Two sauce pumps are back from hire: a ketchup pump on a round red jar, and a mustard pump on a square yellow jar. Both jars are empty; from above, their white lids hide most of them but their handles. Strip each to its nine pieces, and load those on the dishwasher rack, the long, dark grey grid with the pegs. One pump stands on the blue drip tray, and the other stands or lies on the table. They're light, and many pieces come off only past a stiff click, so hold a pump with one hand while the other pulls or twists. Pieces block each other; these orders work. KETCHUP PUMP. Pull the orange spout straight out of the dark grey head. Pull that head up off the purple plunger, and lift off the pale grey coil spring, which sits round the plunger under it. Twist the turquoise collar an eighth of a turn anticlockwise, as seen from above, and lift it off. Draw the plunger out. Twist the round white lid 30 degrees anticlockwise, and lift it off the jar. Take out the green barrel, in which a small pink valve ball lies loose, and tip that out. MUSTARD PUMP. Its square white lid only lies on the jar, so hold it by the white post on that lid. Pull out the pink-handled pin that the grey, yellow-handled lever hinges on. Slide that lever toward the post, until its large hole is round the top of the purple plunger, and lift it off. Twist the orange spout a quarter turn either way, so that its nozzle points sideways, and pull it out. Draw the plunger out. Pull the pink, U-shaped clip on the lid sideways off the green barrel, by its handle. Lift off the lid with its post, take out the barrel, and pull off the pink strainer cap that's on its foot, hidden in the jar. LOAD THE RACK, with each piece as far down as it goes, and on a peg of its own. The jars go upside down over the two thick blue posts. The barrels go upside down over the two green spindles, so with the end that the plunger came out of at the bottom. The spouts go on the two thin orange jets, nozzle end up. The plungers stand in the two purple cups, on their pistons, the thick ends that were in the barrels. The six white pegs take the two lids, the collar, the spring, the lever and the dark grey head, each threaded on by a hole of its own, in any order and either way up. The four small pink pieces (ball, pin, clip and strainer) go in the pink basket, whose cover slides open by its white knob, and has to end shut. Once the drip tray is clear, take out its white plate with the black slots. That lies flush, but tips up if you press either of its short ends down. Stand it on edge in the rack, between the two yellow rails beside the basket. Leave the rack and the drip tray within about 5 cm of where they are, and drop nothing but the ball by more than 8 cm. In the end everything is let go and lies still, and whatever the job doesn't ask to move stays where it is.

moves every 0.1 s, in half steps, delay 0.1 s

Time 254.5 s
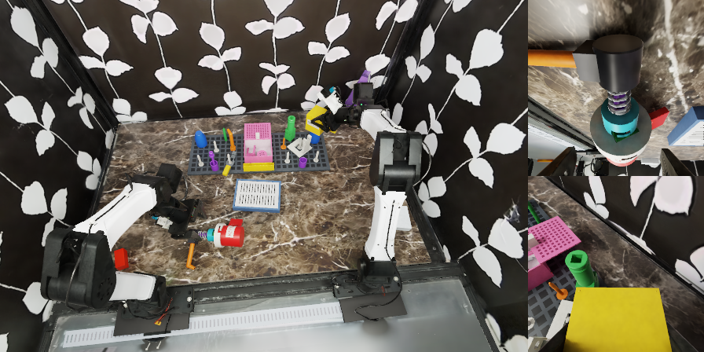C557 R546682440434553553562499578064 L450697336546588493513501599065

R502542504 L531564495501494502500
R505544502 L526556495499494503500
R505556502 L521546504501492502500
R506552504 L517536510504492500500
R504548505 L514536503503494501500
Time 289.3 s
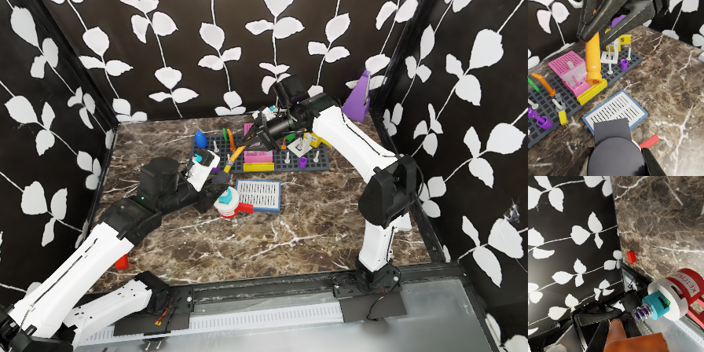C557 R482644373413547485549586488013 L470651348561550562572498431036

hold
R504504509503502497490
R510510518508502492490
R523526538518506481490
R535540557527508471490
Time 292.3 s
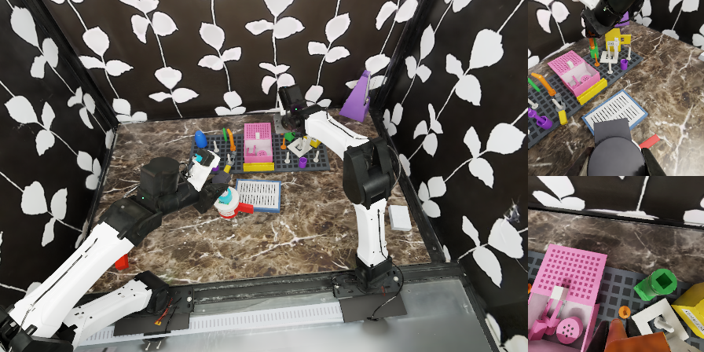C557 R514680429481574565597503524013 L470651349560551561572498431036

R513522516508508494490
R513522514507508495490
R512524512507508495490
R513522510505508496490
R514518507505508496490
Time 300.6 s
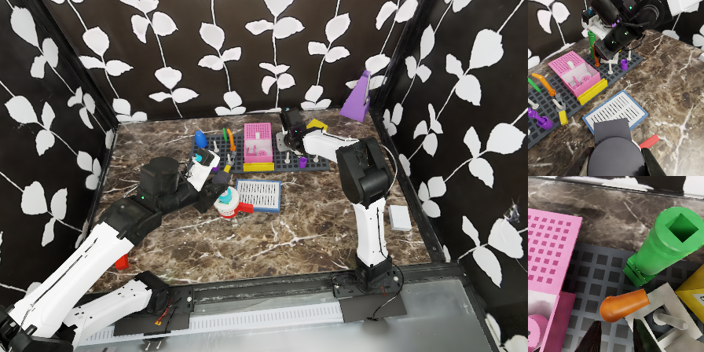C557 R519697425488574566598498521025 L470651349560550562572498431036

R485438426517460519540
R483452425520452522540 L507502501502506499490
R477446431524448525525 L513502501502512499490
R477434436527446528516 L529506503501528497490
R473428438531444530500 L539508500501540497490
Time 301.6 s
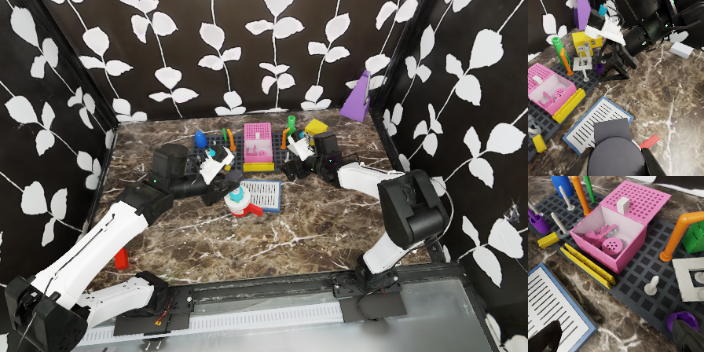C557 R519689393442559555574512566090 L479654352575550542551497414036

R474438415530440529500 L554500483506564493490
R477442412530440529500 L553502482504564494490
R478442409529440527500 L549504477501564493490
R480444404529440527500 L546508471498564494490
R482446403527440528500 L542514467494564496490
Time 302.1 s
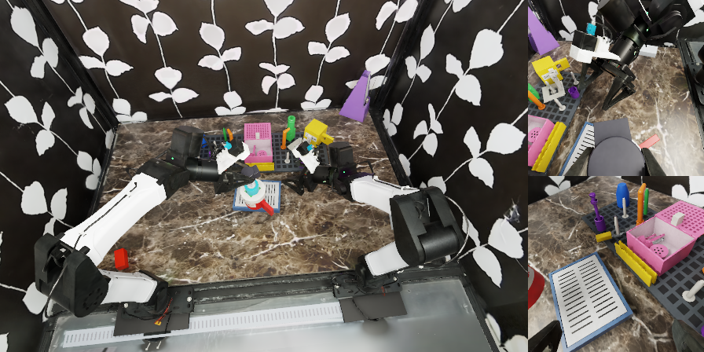C557 R518685378420545539550513586090 L490653355587547518520501402036

R484450402527442528500 L541516463492562497490
R486456408524446526500 L534518457489558496490
R488460422520454522500 L523516453488550497490
R492464431519460518500 L518514446485544496490
R495470437514466518500 L518510445483540496490
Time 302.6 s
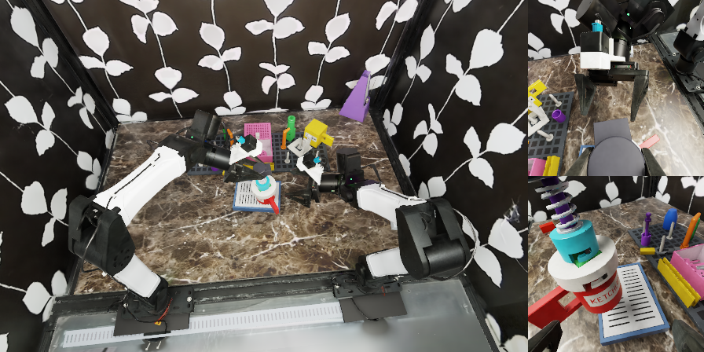C557 R516680365407532519523508597090 L497655359588547496493507400036

R496474441511470515500 L514508446481536495490
R499480446508474514500 L513508449479532496490
R499480452507476512500 L508510449477530497490
R502482458507480510500 L505508450475526498490
R502482458505482511500 L505506450475524498490
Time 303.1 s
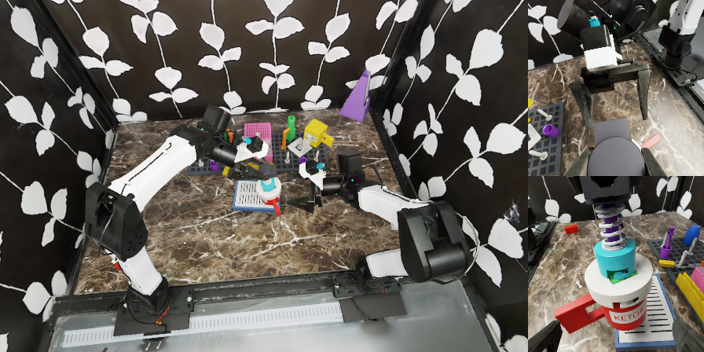C557 R516678359404526508510504599090 L500656358587547485479509403036

R500482461507482510500 L505504450475522498490
R500482461505482511500 L506504449474522496490
R500484465504484509500 L504504448474520496490
R501484471503488507500 L500504450472516497490
R501484478503490507500 L497502451472514497490
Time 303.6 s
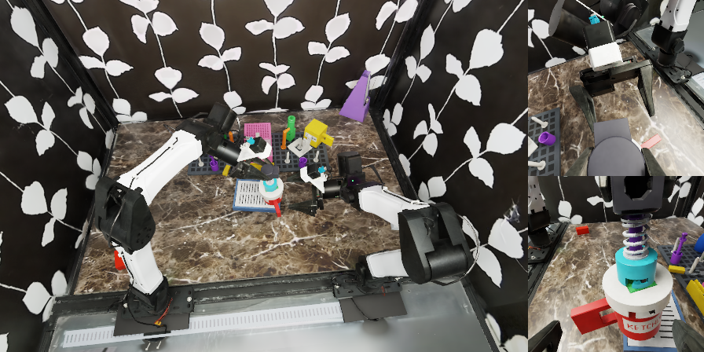C557 R516677355403523503503502600090 L501656358585548480472510405036

R502484480503492507500 L497498453472512497490
R501482482501492508500 L498498455472512497490
R502484484501494506500 L498500455472510497490
R501486487501494506500 L497500458472510497490
R500492489 L498498464477508497490
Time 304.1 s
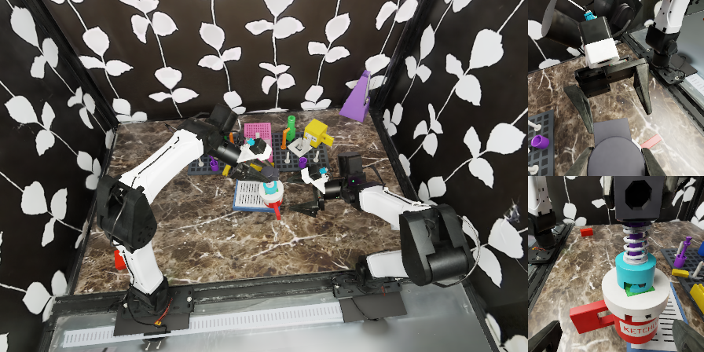C557 R516676354402522501501501600090 L501656357585547477470508405036

R501498493 L497500473482504499490
L497502482487502501490
L495502489492500501490
L495504493494500502490
L497504497
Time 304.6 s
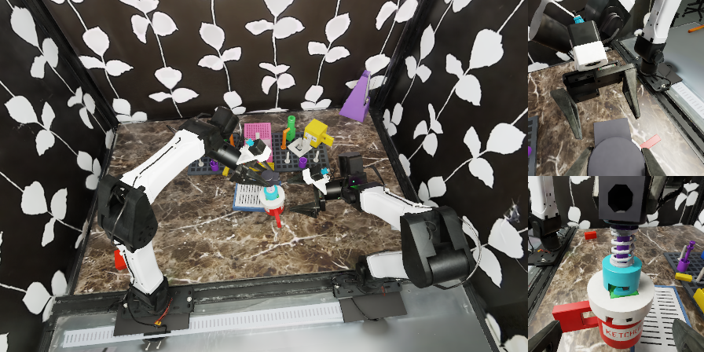C557 R516675352402520499499501600090 L501656353585543470467501406036

L497504499
L498504501
L498504501
hold
hold
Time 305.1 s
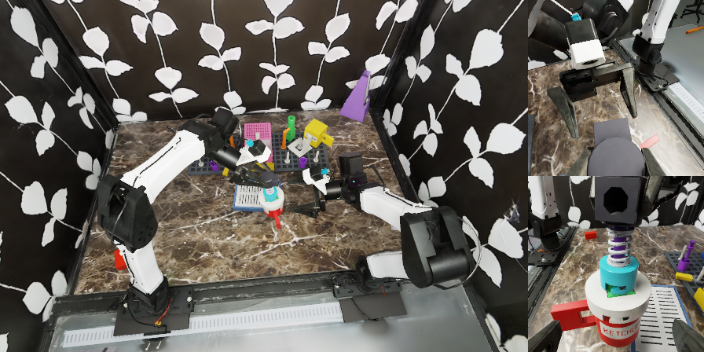C557 R516675352402520499499502600090 L501656352585544469466499406036

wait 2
R487504501
R475506502501500502500
R459508505502500504500
R447508510504500505500
R450506515504502505500
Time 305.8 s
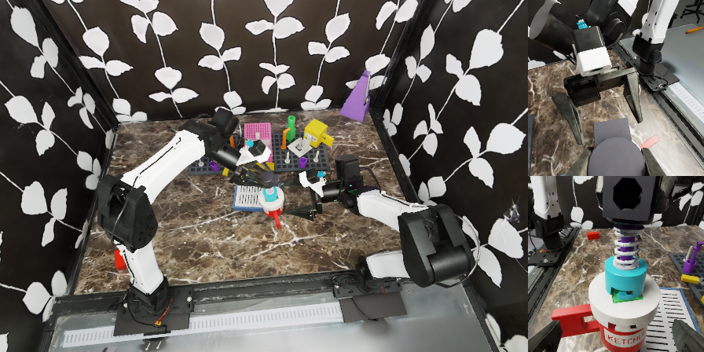C557 R512677350402519496497502600090 L501656352585544469466499406036

R459500520505504507500
R466494521507504506500
R469494518504504505500
R471496514503504503500
R473496514503504503500
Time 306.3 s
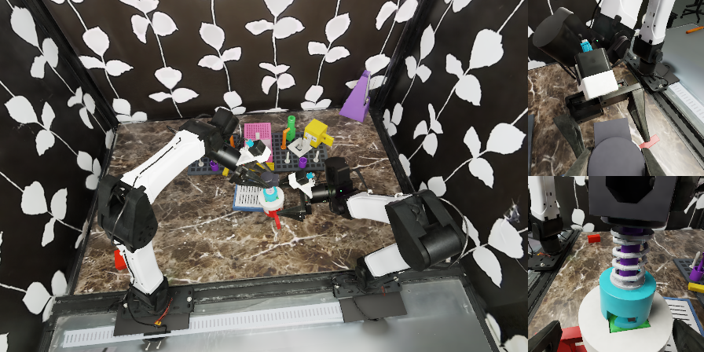C557 R506678351402517495495501600090 L501656352585544469466499406036

R475498513503504503500
R477500512
R479500511
R483498512
R488498512
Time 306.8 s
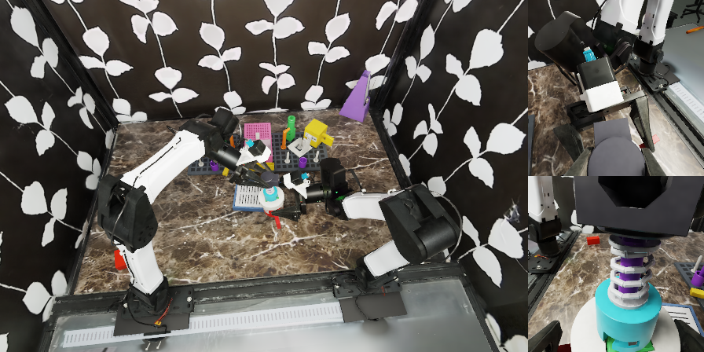C557 R502679351401516495495500600090 L501656352585544469466499406036

R491498510
R493498509
R493500509
R493500509
R492500508
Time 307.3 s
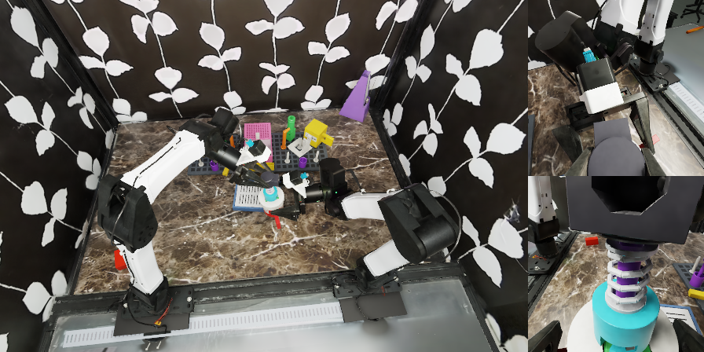C557 R502679352401516496495500600090 L501656352585544469466499406036

R496496506
R498494505
R497496503
R499496503
R499496503
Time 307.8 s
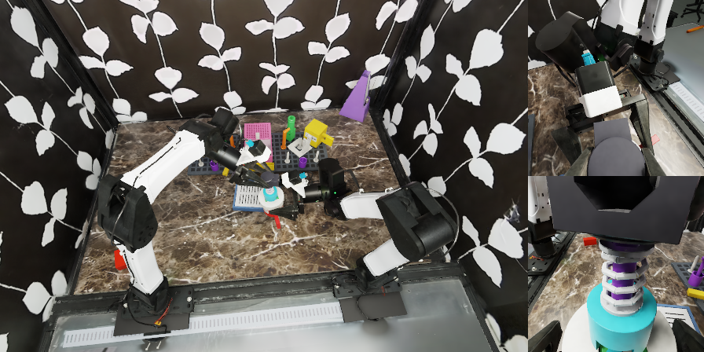C557 R501679352401516497497500600090 L501656352585544470467499406036

hold
hold
hold
hold
hold
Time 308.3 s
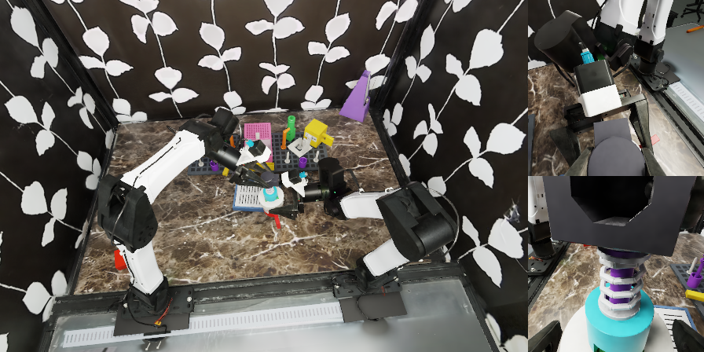C557 R501678353401515497497499600090 L501656352585544470467499406036

hold
R500502500500500500460
R500502500499500498460
R502502499499500498460
R501502497500500500460
R501502497500500500460
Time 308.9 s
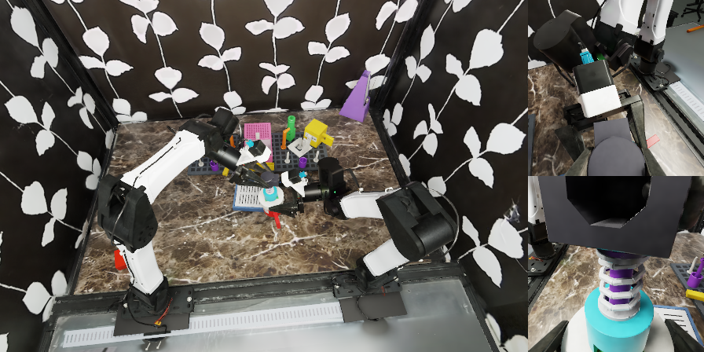C557 R501678353401516497497500600075 L501656352585544470467499406036

R501504497499500498490 L500494500
R501506497497500499490 L502492499500500496490
R503512497494502496490 L501484497501500493490
R505520496491502495490 L503474497501502491490
R507526495489504494490 L502464495502502488490
R506532493485504491490 L504456494503504486490
R508538492484504489490 L503448492502504484490
R509542492482504488490 L505442491504504483490
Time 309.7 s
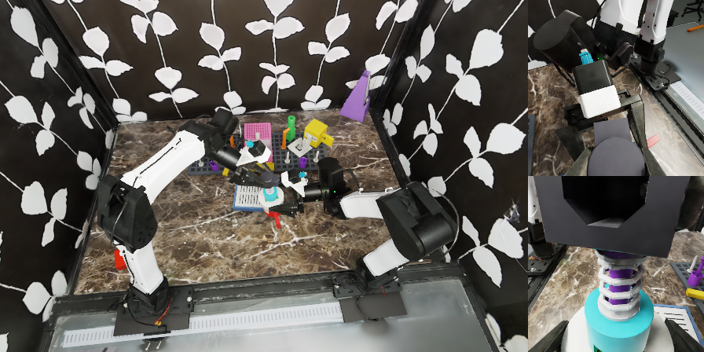C557 R501679353401516497497501600075 L501657352585544470467500406036

R509542492483504490490 L505440491503504481490
R508532492489504494490 L503450492503504486490
R504518494 L501470497499502494490
R503512497 L501480502
R503508497 L500486500
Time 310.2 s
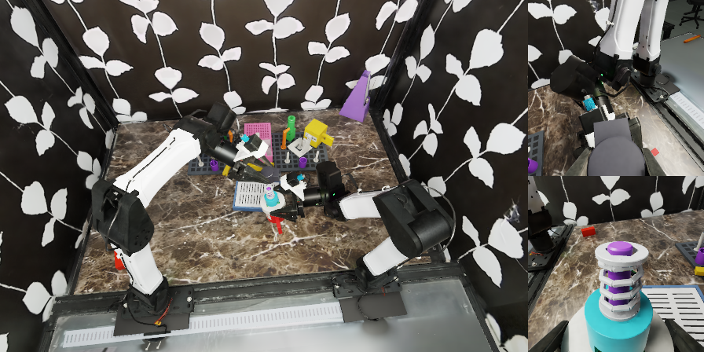C557 R502686352403522498500511599075 L502648351588537469465506407036

R501502497 L498490501
R500496500506498504490 L498496501494500502490
R500492500507498506490
R500490500507498506490
R499490498507498506490 L499504503
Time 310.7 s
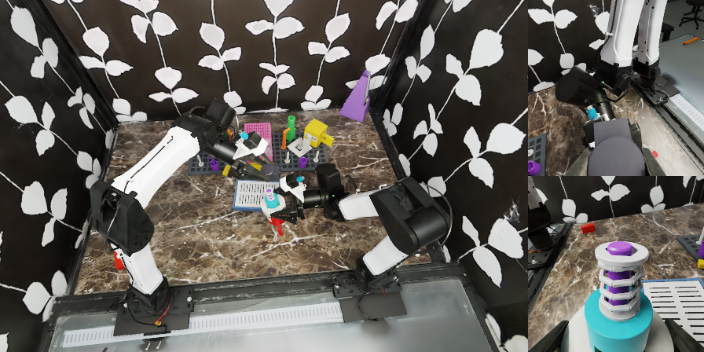C557 R502688351403524498501513599075 L502645351588537469465507407036

R499488498509498505490 L500504504
R499490498506498504490 L500506504
R501492497 L500508504
R501494497 L502512504
R500496496 L502512506
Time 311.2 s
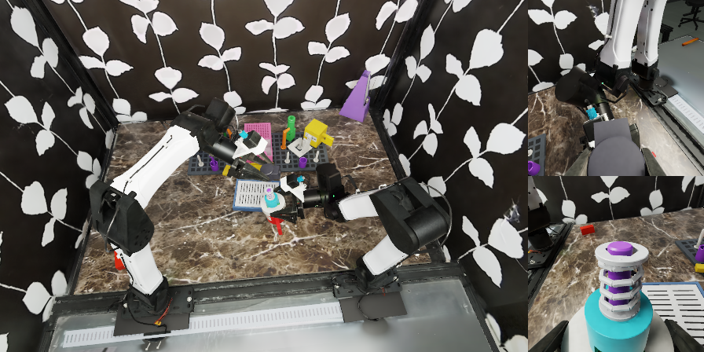C557 R502687352403522498501510599075 L502645350588537469464506407036

R500496496 L502508506
R498496496 L502506504
R499496498 L499502503
hold
hold
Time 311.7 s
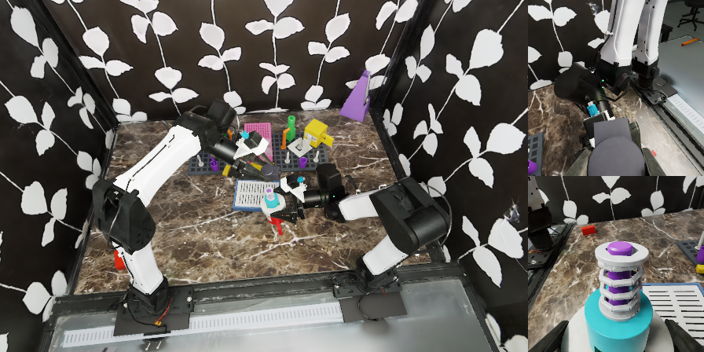C557 R502687351402522498500510599075 L502646351587537468464504407036

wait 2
L486506508500496500490
L473512518501492502490
L453524531499484503490
L437534536498482505490
L434536535500480504490
L433528536504480505490
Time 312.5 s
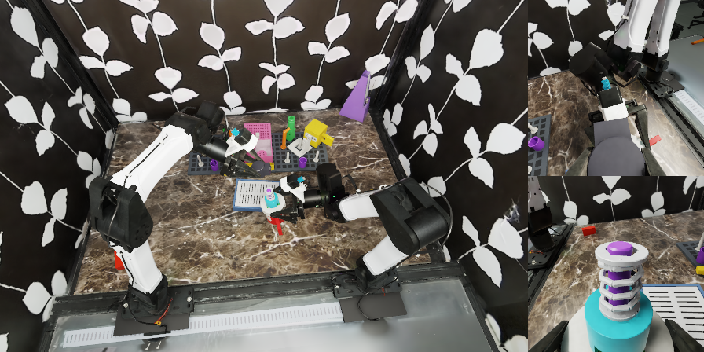C557 R502687351402522498500510600075 L494650357589538476473501404036

L434530535505480507490
L433526537509480505490
L437528545509480507490
L441532549508478509490
L447536553508478509490
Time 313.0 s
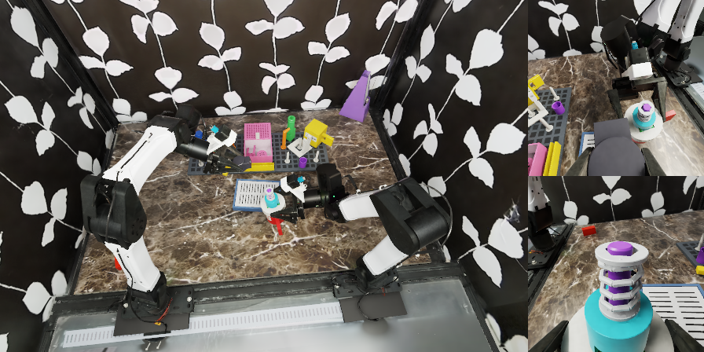C557 R502687351402522498500510600075 L482656366591538487487498401036

L449546559505476511490
L452552566501474513490
L453556573499474513490
L452560575497472512490
L450562576497472512490
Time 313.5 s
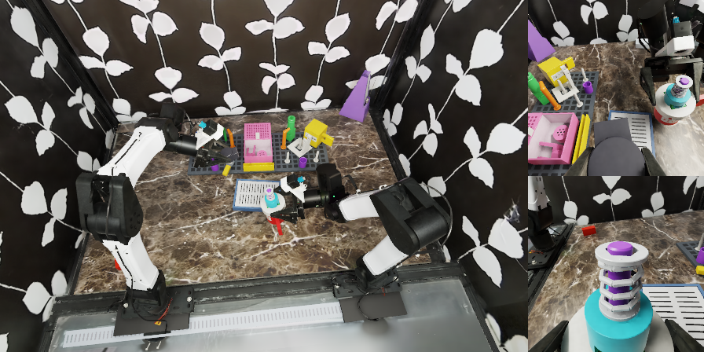C557 R502687351402522498500510600075 L471662379591541504503502400036

L450558576497470512490
L450558576497470512490
L451556578497470512490
L449556579497470512490
L453554583499470513490
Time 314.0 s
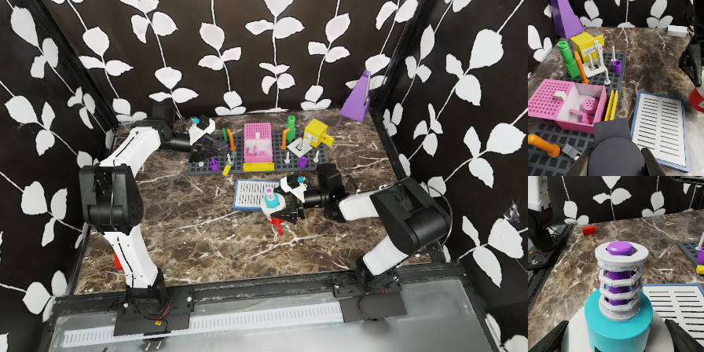C557 R502687351402522497500510599075 L462671392587545518520500402036

L456546591501468513490
L462540593503468512490
L467536599503468512490
L470536602503468512490
L473536605503468512490
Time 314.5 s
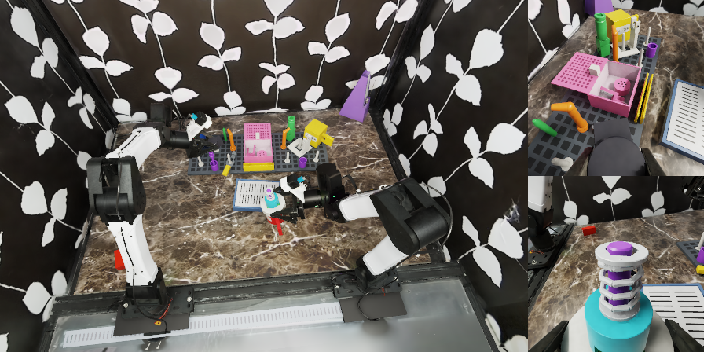C557 R502687351402522497500510599075 L455680407582550530535498406036

L480526576505474511490
L481524567504476509490
L483520562504478509490
L485522565506478508490
L487526560504480509490
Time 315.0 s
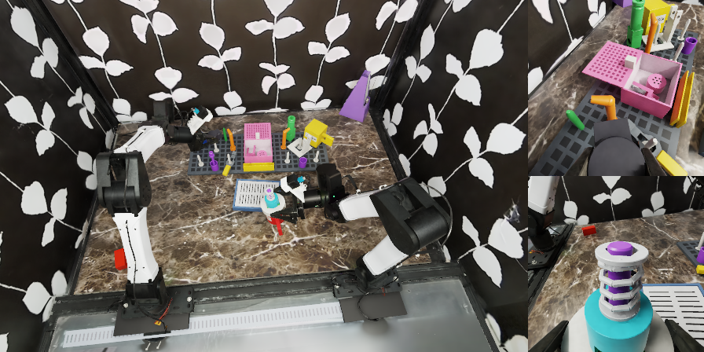C557 R502687351402522497500510599075 L453685419576552539546499411036

L489520546503484507490
L492516536505486507490
L495514528507490506490
L496518526507490506490
L496526521505492507490
